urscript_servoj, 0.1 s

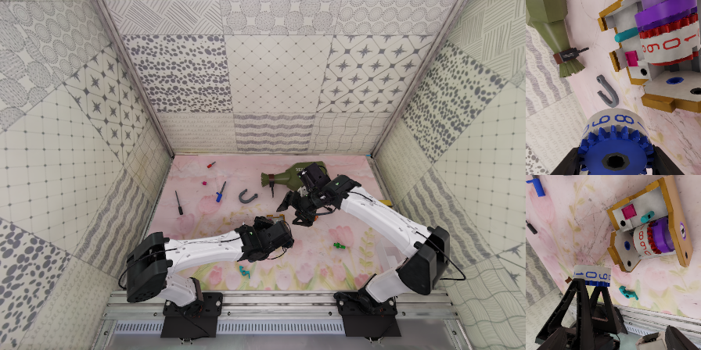R joints 39 88 82 -58 -23 66, 240 -28 208, 6 55 -83, -37 -76 -53, 73. L joints -67 82 55 -37 -45 51, 232 66 145, 75 -1 -66, -63 29 -72, 53. Camera -128 62 882, 63 0 -77, 0 -100 0
servoj([0.6797, 1.5365, 1.4242, -1.0120, -0.4028, 1.1525]) # right
rq_move(54) # right
servoj([-1.1646, 1.4264, 0.9549, -0.6464, -0.7838, 0.8943]) # left
rq_move(108) # left

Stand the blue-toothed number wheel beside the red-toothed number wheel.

servoj([0.6814, 1.5518, 1.4527, -0.9862, -0.3880, 1.1918]) # right
rq_move(53) # right
servoj([-1.2129, 1.4335, 0.9575, -0.4830, -0.8856, 1.1421]) # left
rq_move(220) # left
